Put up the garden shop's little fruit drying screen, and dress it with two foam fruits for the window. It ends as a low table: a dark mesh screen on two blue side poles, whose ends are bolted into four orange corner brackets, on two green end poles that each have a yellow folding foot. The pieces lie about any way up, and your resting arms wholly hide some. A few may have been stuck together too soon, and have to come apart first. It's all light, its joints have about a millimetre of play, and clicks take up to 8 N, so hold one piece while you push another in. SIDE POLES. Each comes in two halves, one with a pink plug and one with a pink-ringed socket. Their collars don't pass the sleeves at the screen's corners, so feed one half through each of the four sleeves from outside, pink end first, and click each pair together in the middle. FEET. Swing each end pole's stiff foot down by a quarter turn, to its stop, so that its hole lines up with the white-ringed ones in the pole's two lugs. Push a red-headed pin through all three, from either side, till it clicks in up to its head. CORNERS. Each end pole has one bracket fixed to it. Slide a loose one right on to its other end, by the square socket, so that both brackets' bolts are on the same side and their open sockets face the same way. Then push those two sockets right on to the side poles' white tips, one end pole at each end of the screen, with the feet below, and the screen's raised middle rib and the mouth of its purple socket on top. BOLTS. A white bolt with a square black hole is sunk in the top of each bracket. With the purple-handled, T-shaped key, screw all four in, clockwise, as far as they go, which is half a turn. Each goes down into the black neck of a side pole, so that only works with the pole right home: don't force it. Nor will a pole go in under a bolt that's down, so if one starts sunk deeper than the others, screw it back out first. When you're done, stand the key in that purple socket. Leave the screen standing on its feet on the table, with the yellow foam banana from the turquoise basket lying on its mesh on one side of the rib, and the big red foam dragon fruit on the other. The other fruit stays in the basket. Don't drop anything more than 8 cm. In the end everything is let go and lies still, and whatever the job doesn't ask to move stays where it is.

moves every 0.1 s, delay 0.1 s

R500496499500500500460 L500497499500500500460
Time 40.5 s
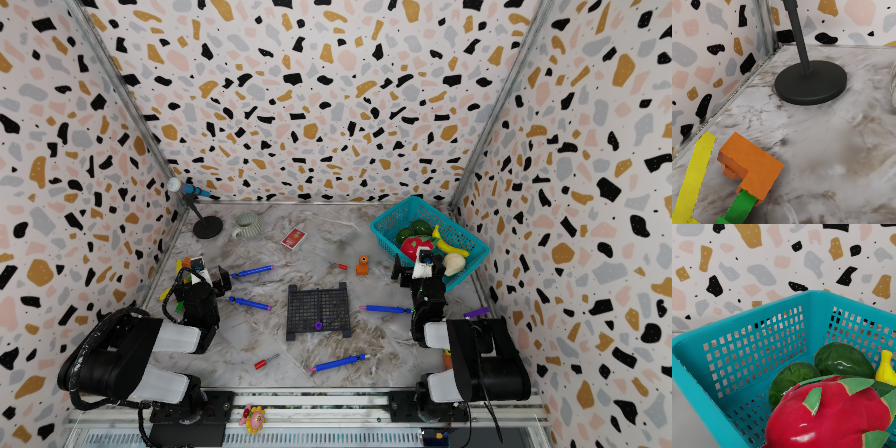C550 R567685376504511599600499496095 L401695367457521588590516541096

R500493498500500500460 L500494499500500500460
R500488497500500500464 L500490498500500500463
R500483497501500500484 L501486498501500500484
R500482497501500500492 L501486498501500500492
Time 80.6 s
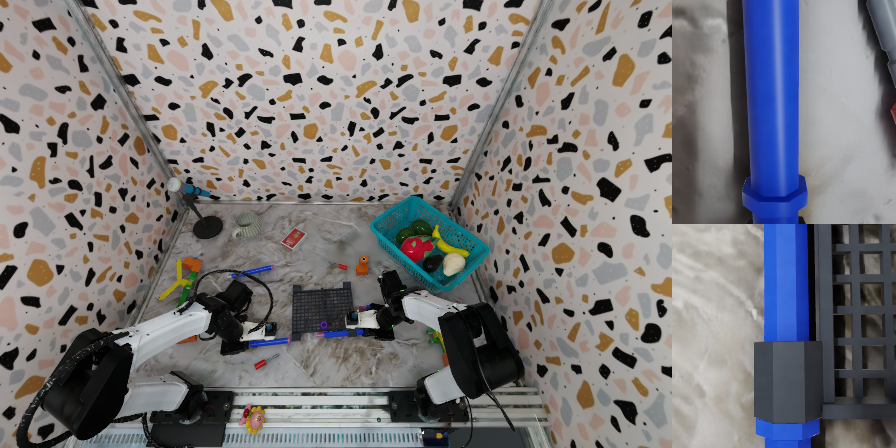C550 R527722328452587495493501600016 L441721319518598497512494401015

L493496500
L495497500
L497498500
L498498500
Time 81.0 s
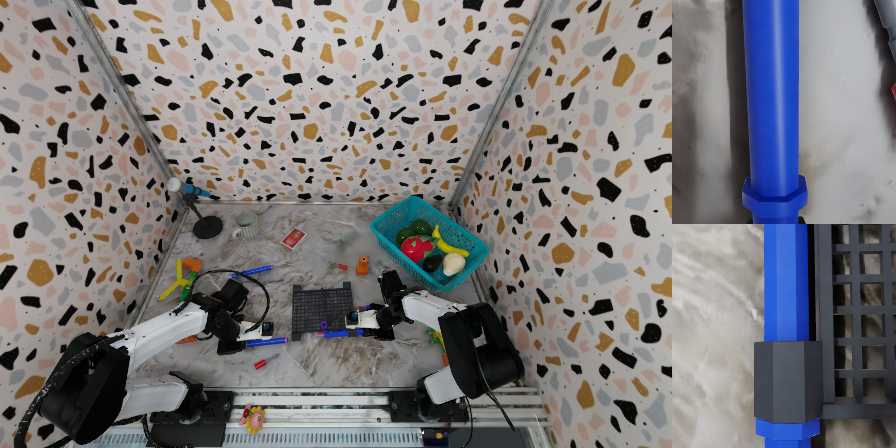C550 R527722328452587495493501600016 L440720318517598496512494401015

L499498501
L499498501
hold
hold
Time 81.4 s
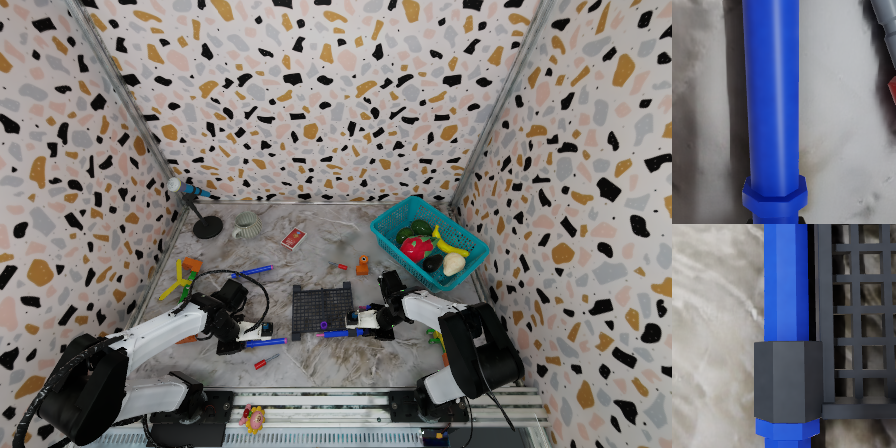C550 R527722328452587495493501600016 L439720318518598497511495401015

hold
hold
hold
L499500503502500499490
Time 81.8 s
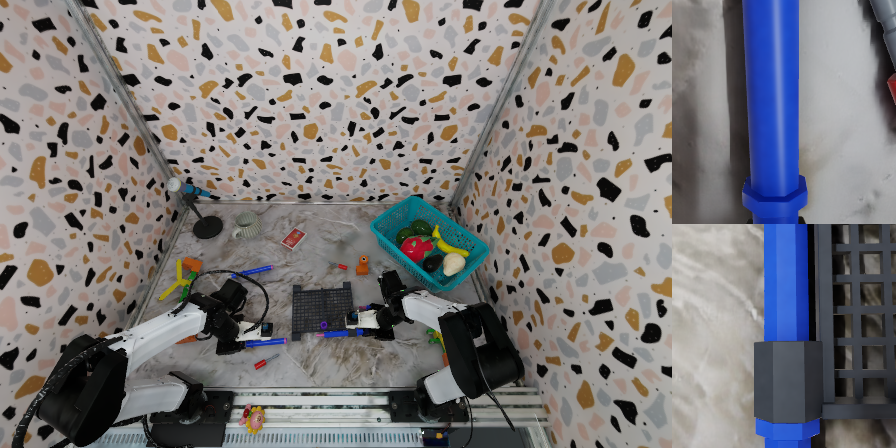C550 R527722328452587495493501600016 L439720319518598497510495401015

L498499506503501498490
L497499508504502497490
L497499509504503497490
L499500508503504497490
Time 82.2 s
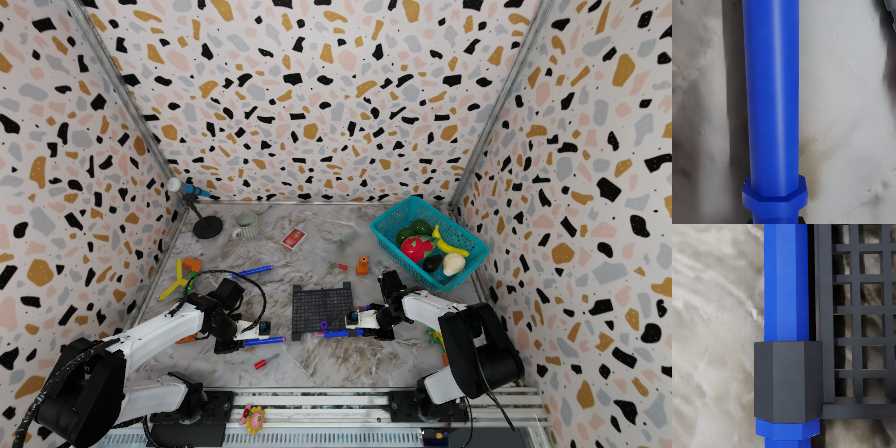C550 R527722328452587495493501600016 L438719320519598499510497401015

L501500506503503498490
L502500504502503498490
L502501503
L502501503
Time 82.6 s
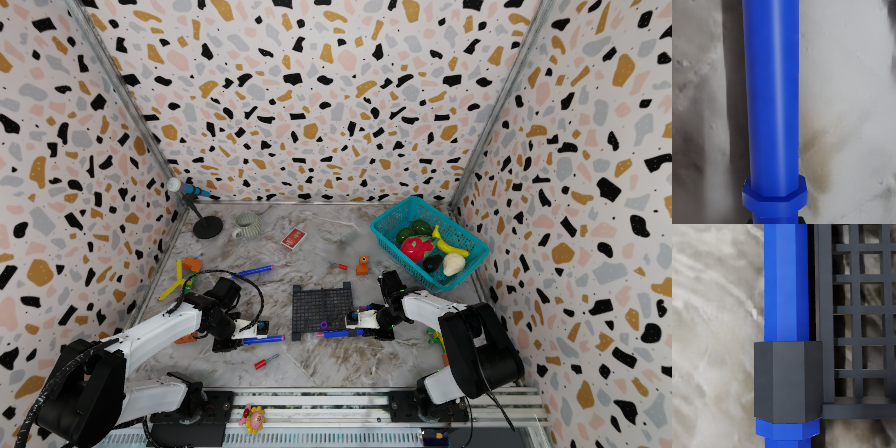C550 R527722328452587495493501600016 L437719321520598500507498400015

L502501502
L502501502
hold
hold
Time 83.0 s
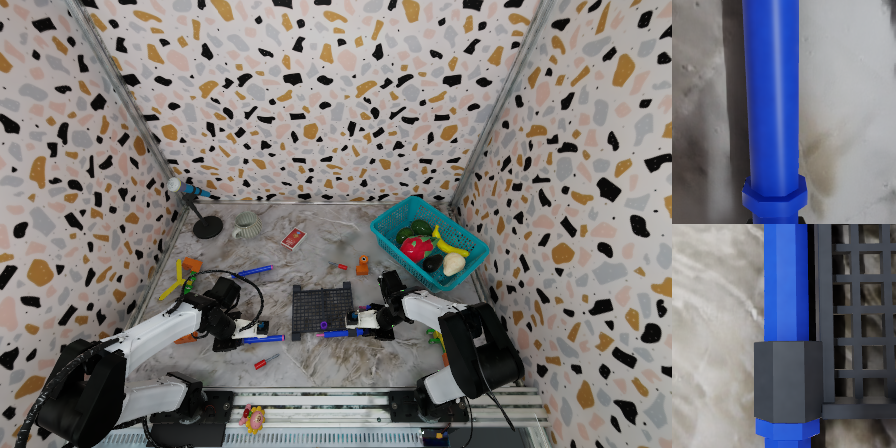C550 R527722328452587495493501600016 L438719321521598501507499400015

hold
hold
hold
L502501500
L505501501
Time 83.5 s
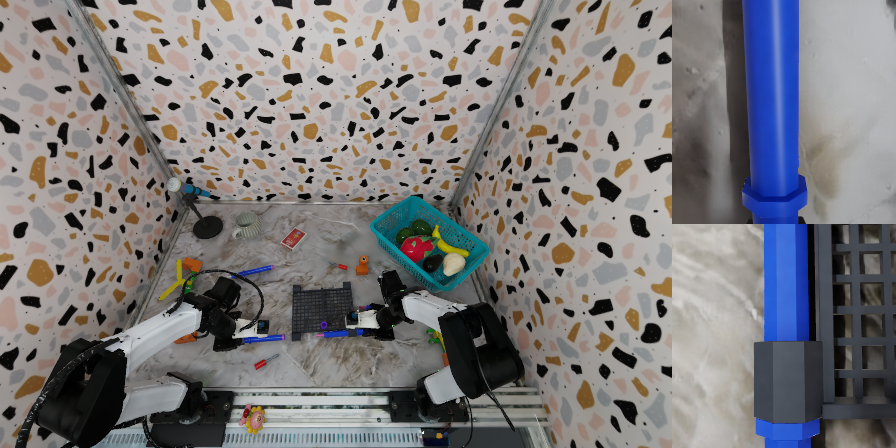C550 R527722328452587495493501600016 L438720321521598500507499400015

L507501501
L510500502
L508499502
L507499503
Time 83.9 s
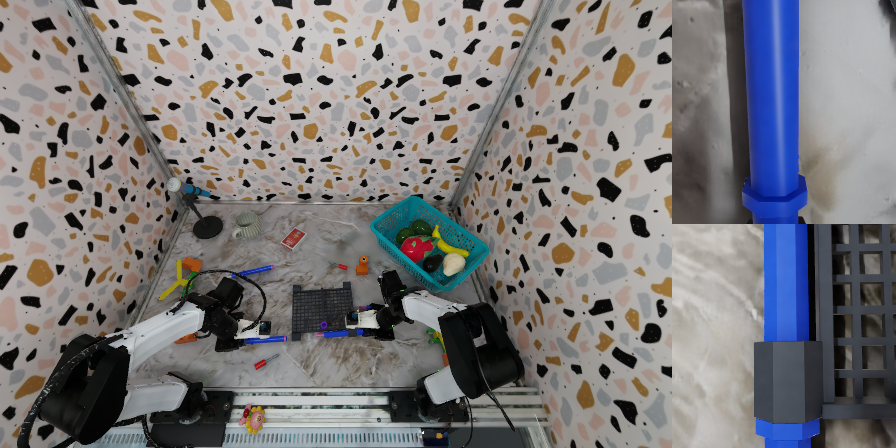C550 R527722328452587495493501600016 L440720321521598499505498400015

L507498504
L507498504
L506498504
L504497505
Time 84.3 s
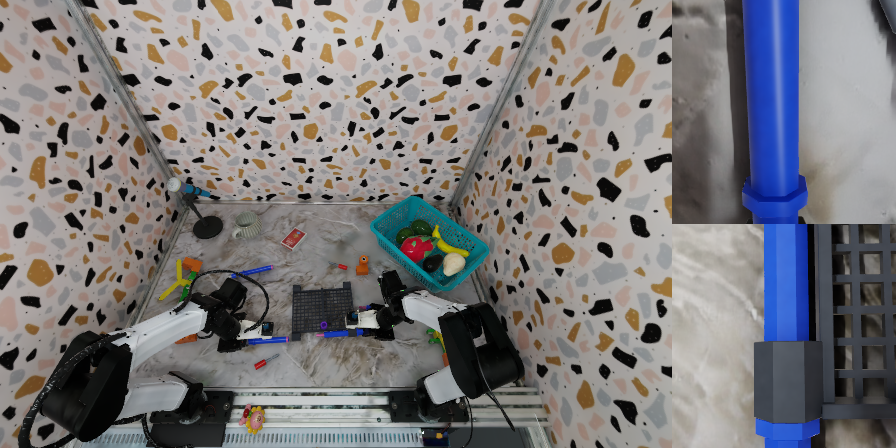C550 R527722328452587495493501600016 L441721321521598499506498400015

L503497505
L503496504
L503496504
L502497504
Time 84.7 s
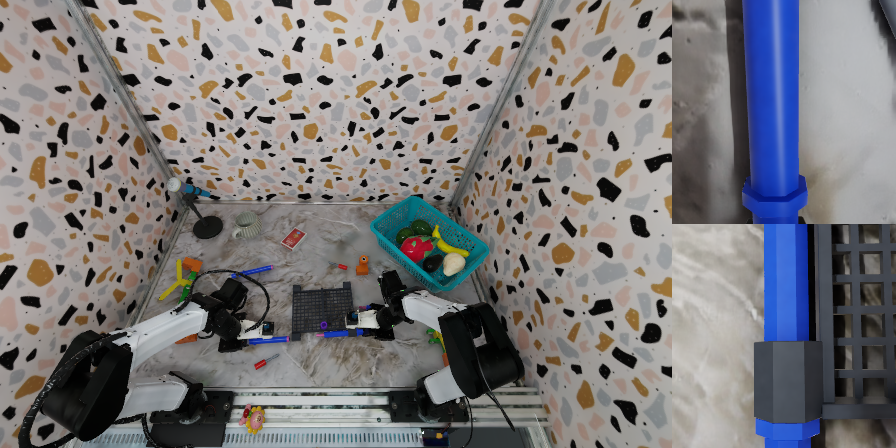C550 R527722328452587495493501600016 L441721321521598499506498400015

L502497505
L501497504
L501498503
hold
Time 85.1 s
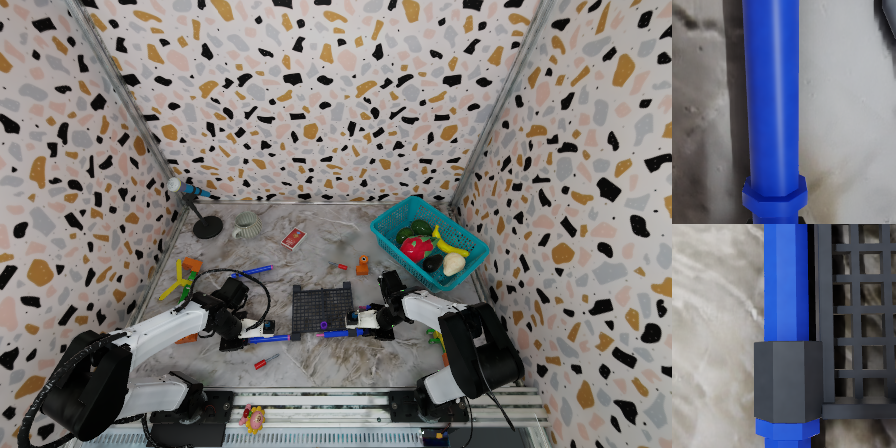C550 R527722328452587495493501600016 L442720322522598500507498400015

hold
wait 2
L500500501
L502500501
L504500501
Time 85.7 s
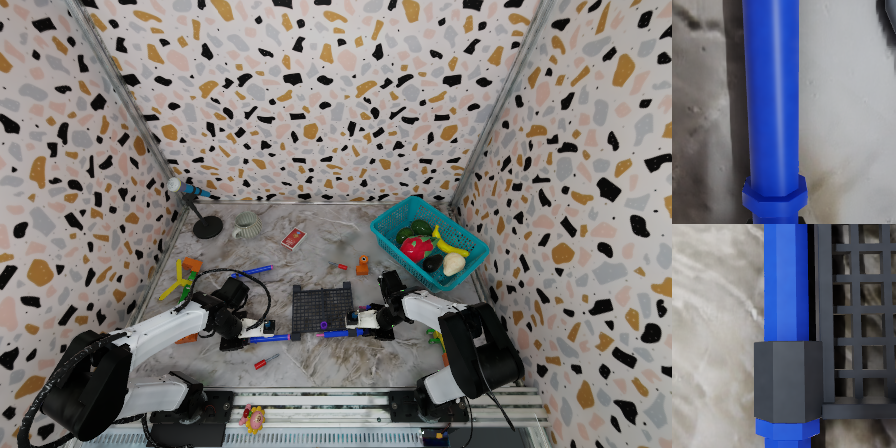C550 R527722328452587495493501600016 L442720322521598500507499400015

L504500501
L506501501
L507501501
L507500501
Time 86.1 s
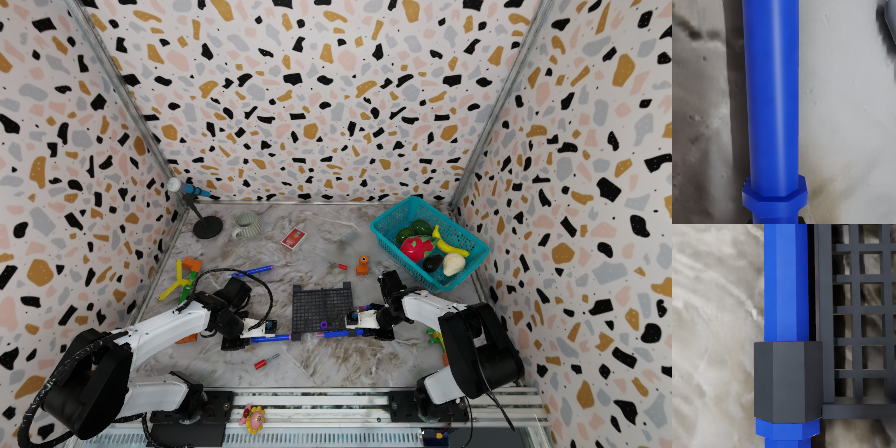C550 R527722328452587495493501600016 L443720322519598500507499400015

L510499502
L513499502
L516499502500500496490
L514498502501500496490
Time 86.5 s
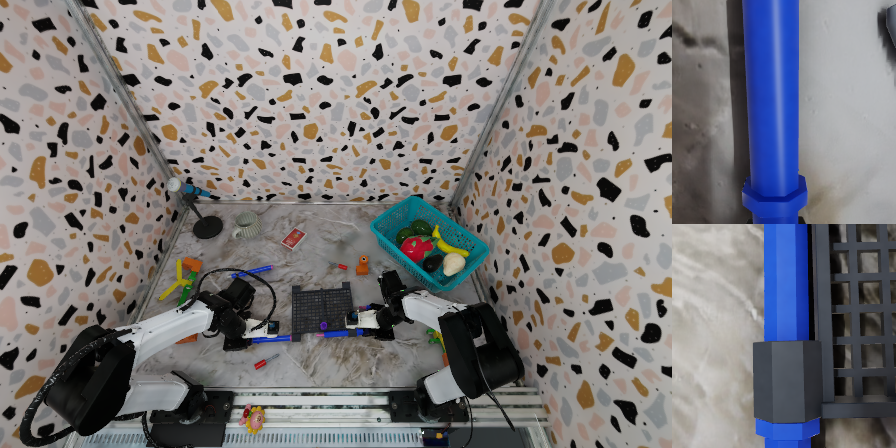C550 R527722328452587495493501600016 L444721322518598500507499400015

L510498502500499496490
L508498502500499496490
L506498502500499497490
L506498502500500497490
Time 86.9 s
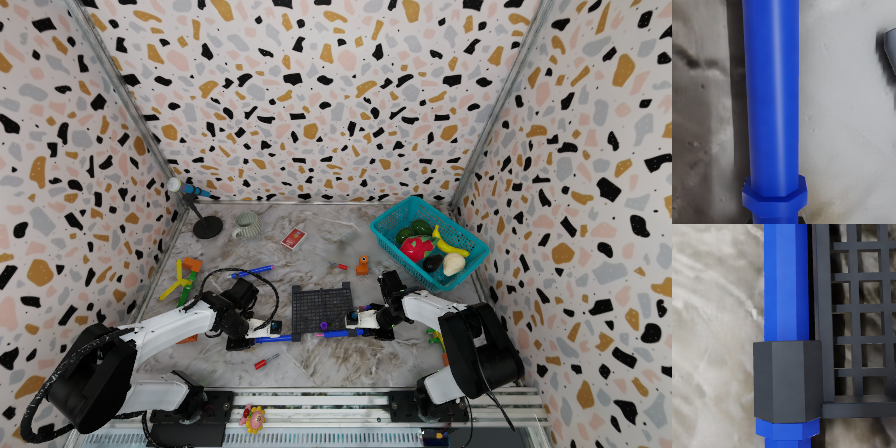C550 R527722328452587495493501600016 L445721322518598501507499400015

L506498502500500497490
L506499501500500497490
L505499501
L504499501
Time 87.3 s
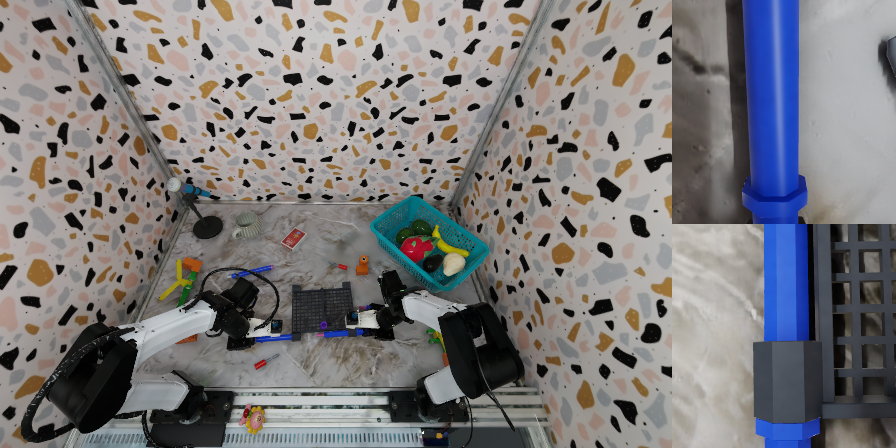C550 R527722328451587495493501600016 L446720322520598501508499400015

L503499500
L502499500
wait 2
R502499500 L506498500
R504497501 L510498499
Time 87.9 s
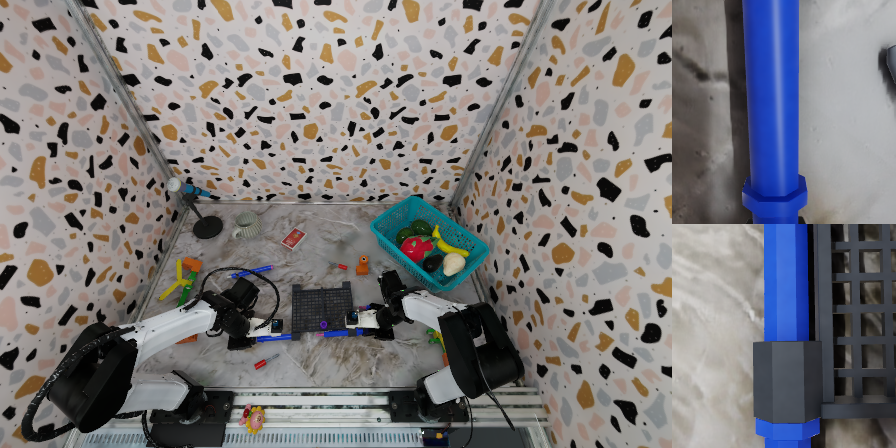C550 R527722329451587496493501600016 L447720322520598501508499400015

R504497501 L518498500500500498490
R503496500 L521498501
R503496500 L516499502
R503496500 L515499503
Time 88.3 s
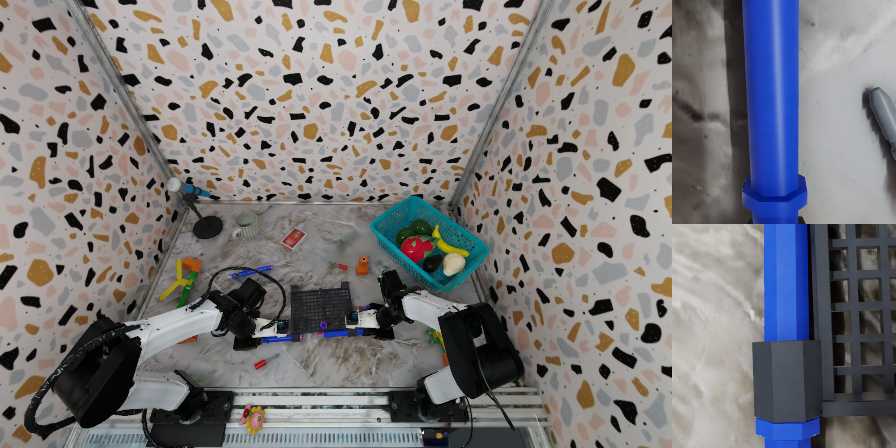C550 R527722329451587496492501600016 L453720322521598499507498400015

R503496500 L514499504501499498490
R503495500 L515498505
R501495500 L512498505502499498490
R500495500 L511498505503500498490
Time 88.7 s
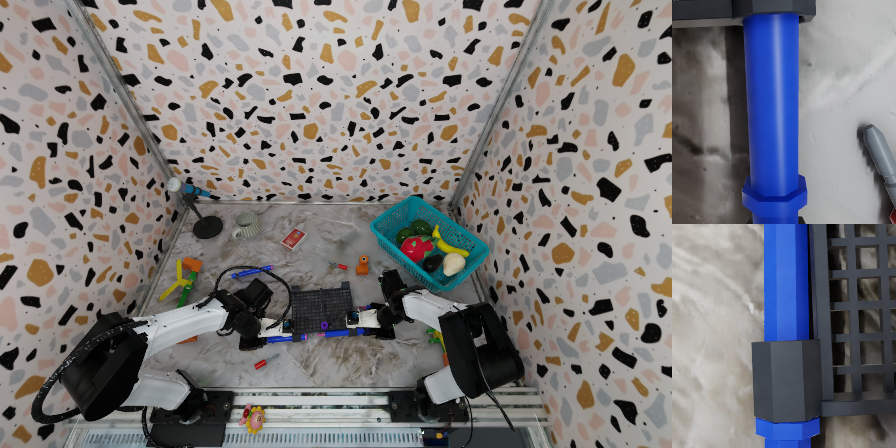C550 R528722329452588495492501600016 L456720322522598499508497400015

R499496500 L511498505503500498490
R499497500 L511499505
R499497501 L509499505
R499498501 L508499505
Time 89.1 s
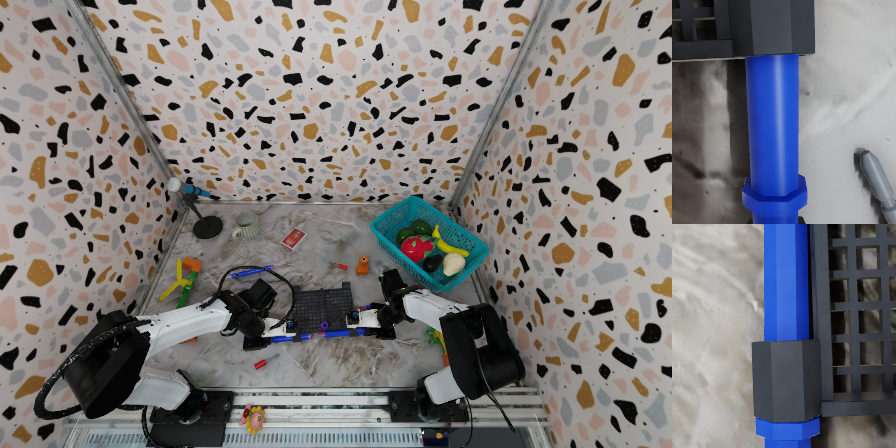C550 R529721329453588495492501600016 L458720322523597499507498400015

R498498500 L507499505
R498499501 L506499505
R498499501 L503499505
L501499504
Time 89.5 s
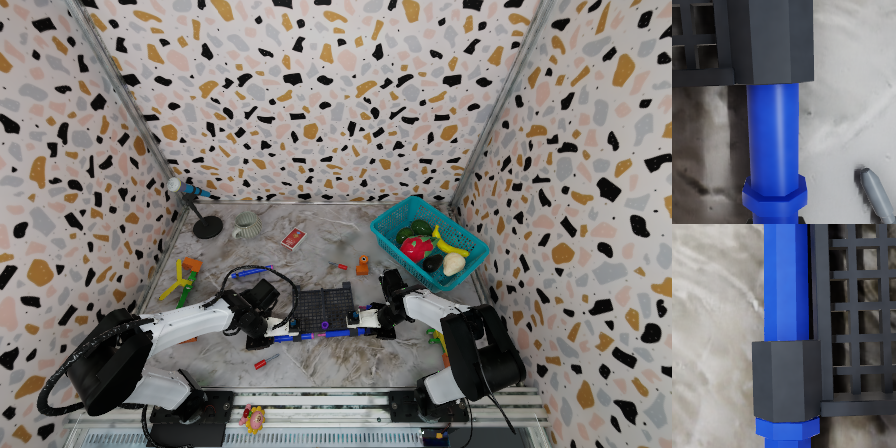C550 R528721329453588495492501600016 L460720322524597500507498400015

L501499504
L501499504
L501499504
L500499504
L500500504
L500500503
L500500503
hold
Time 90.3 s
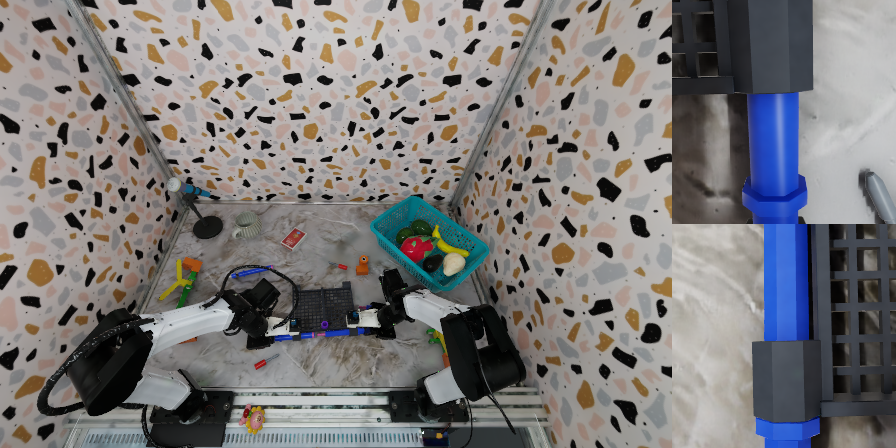C550 R528721329452588496492501600016 L460720323524597501507499400015

hold
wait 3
R500500499 L501500499
R501500499 L502500499499500502490
L504500499
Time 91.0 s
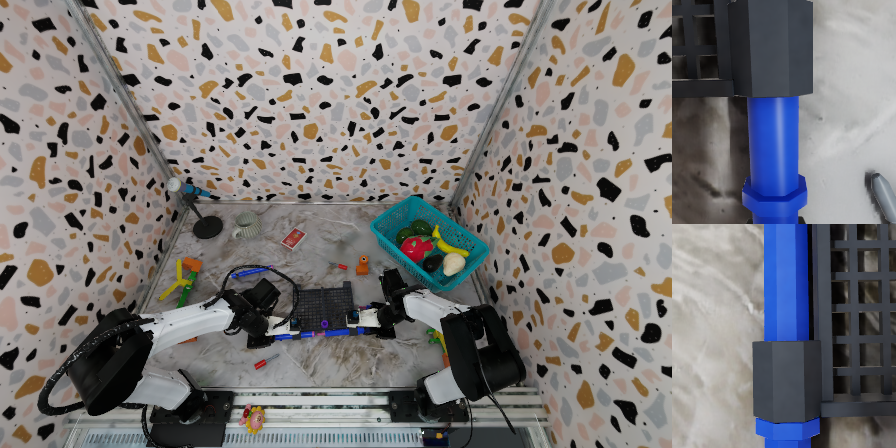C550 R528721329452588496492500600016 L461719324523597502507500400015

R500499499 L505500499
R500500499 L505501497
L506502497
R499501500 L509502497
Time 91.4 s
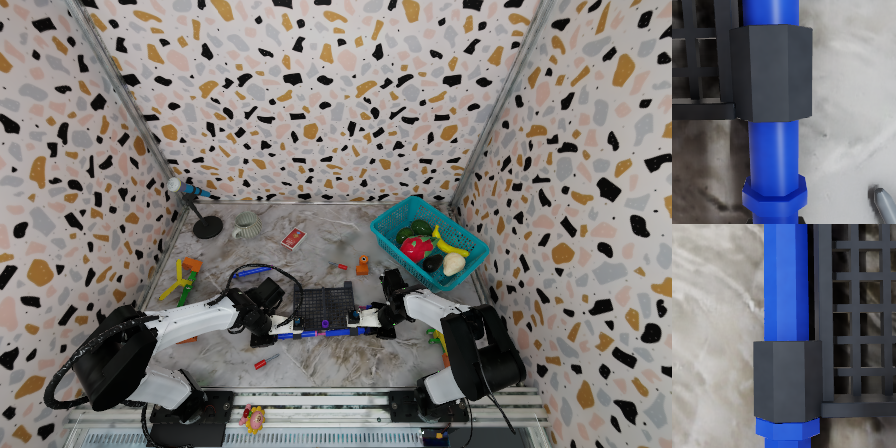C550 R529721329453588495493502600016 L463720324522598502507500400015

R497501500 L510502498
R496500501 L512501498
R494499501 L514500499
R491497500501499504490 L516497499500501496490
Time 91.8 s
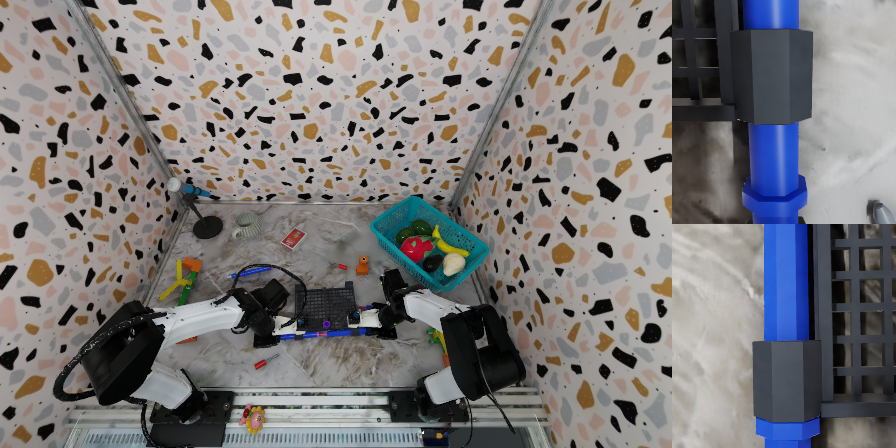C550 R530721329455589495493502600016 L463721324519598501508499400015

R489495500501498506490 L518495499500501494490
R486494499500498507490 L520493500500502492490
R484493499500497508490 L522492500500503490490
R482491499500497510490 L525490500500503489490
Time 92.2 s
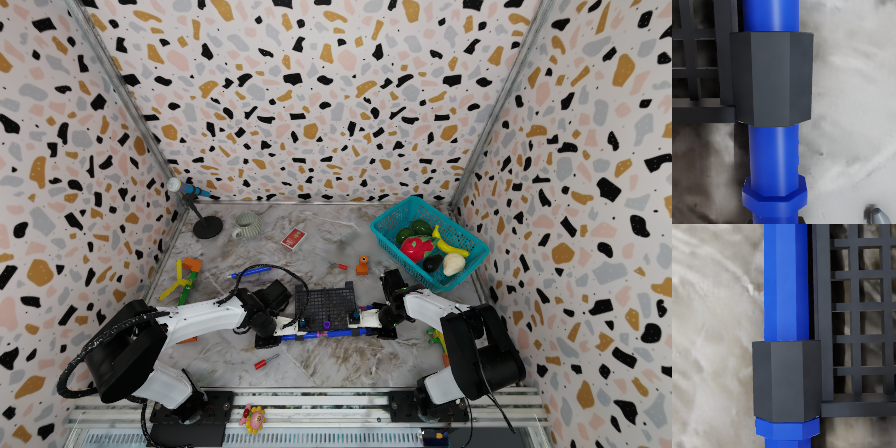C550 R530722329455589495493502600016 L464721324517598501509499400015

R480490498500497511490 L527489500500504487490
R478488498500496512490 L530488500499504486490
R477488498500496512490 L530487500500504486490
R478488498500496512490 L530488500500504486490
R478488498500496512490 L530488500500504486490
R478488498500496512490 L530488501500504486490
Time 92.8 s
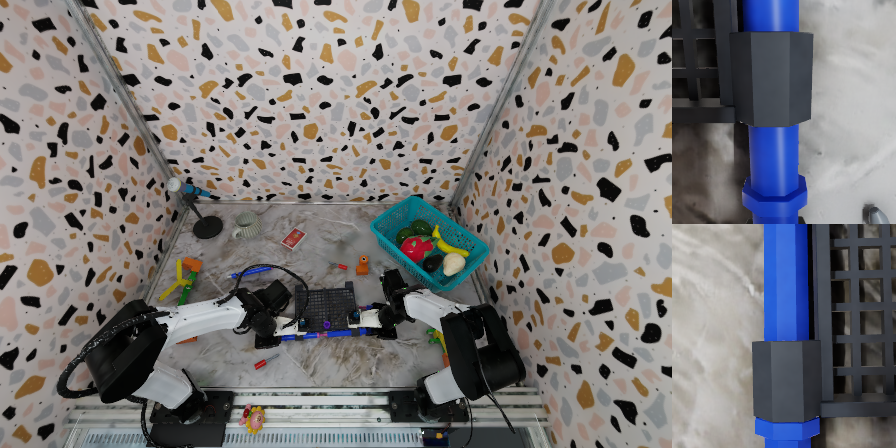C550 R530722329455589495493502600016 L464721323517599501509499400015

R478488498500496512490 L530488501500504486490
R478489498500496512490 L530488501500504486490
R478488498500496512490 L530488501500504486490
R478488498500496512490 L530488501500504486490
R478488498500496512490 L530488501500504486490
R487491499500497510490 L521490501500503488490
R494493500501498507490 L514492501500503491490
R500494501501498506490 L509494501500502492490
R503496501501499504490 L504496501501502494490
R505497501501499502490 L499497501501501496490
R503498500 L498497499500501497490
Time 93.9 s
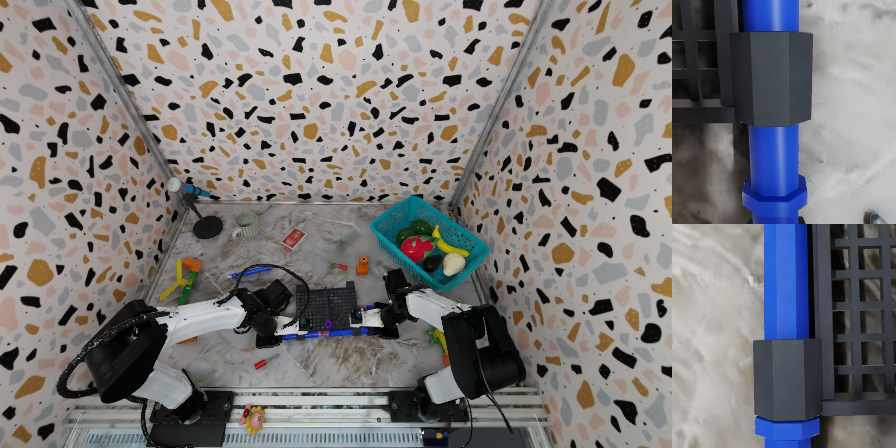C550 R531721329453588496493501600016 L465720324520598502508500400015

R504498500 L493498497499501497490
R507499499 L490499496
R506499499 L490499495
R506500498 L488502492
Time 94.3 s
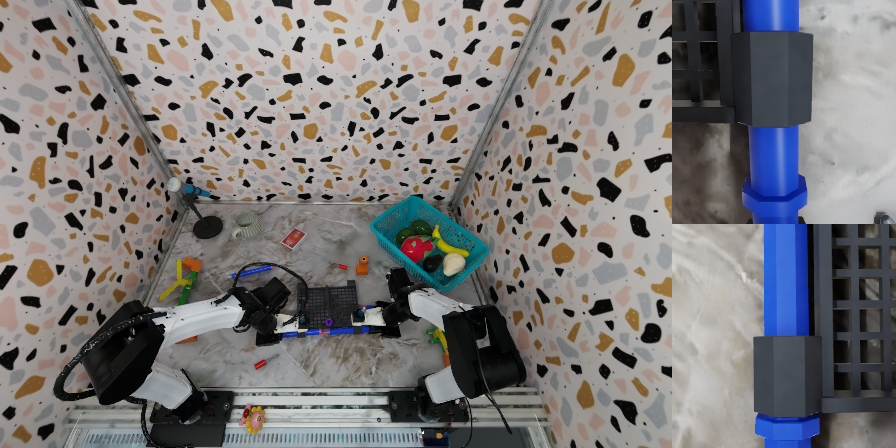C550 R532720330451587496493500600016 L465719326523597503508502400015

R506501497 L488503490
R504501497 L489503490
R502501497 L492503490497501501490
R500501497 L494503490497501501490
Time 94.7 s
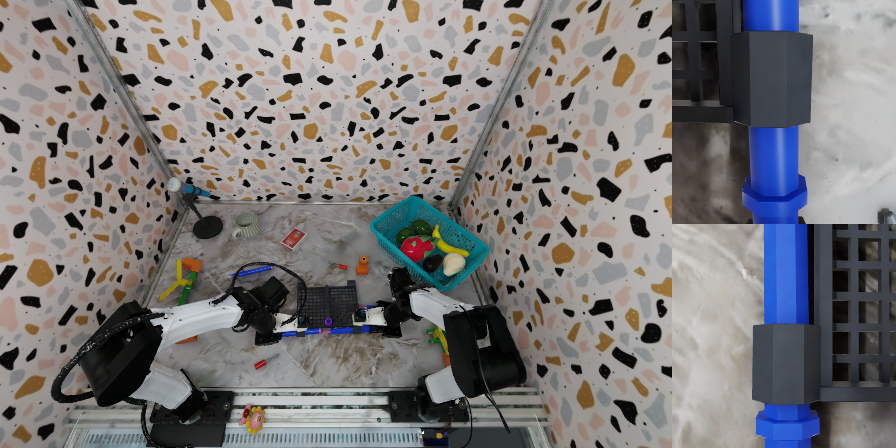C550 R532720330451587496493500600016 L465719326523597503508502400015

R498501497 L496503490497501501490
R499501497 L495503491
R500501498 L495503491
R502502498 L494503492
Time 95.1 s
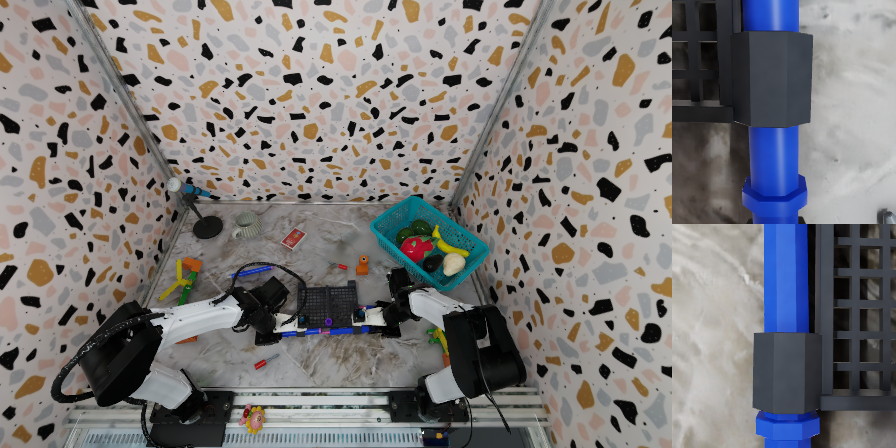C550 R532720330451587496492500600016 L465719326523597503508502400015

R502502498 L494503492
R502502498 L494503492
R502502498 L494503492
R502502498 L494503492
R502502498 L494503492
R502501499 L495503493
